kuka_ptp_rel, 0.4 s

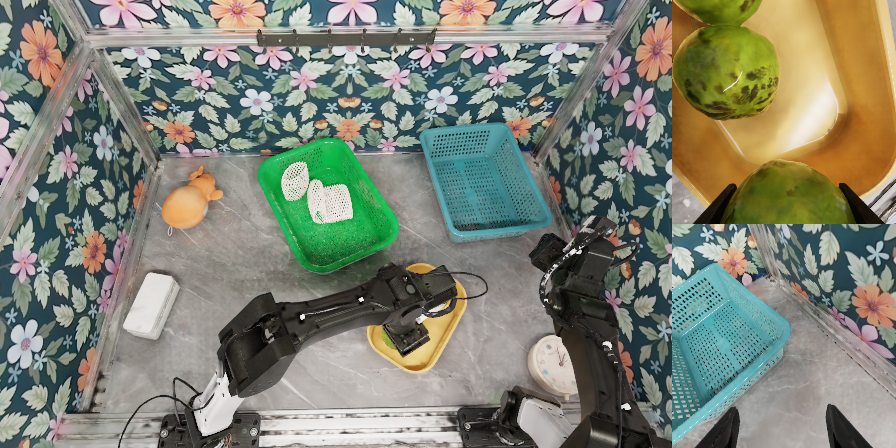R joints -19 59 38 -8 3 21, 322 -425 195, 78 -33 -53, -52 -82 -25, 58. L joints -65 117 100 -61 2 -6, 175 -89 97, 2 -13 -99, -87 -50 5, 66. Camera -87 50 965, 53 -1 -85, -2 -100 0

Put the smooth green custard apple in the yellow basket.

R: GRIP(57.9)
L: PTP_REL {A1 -0.42, A2 3.16, A3 -5.03, A4 8.35, A5 -0.49, A6 -0.75}
L: GRIP(54.5)
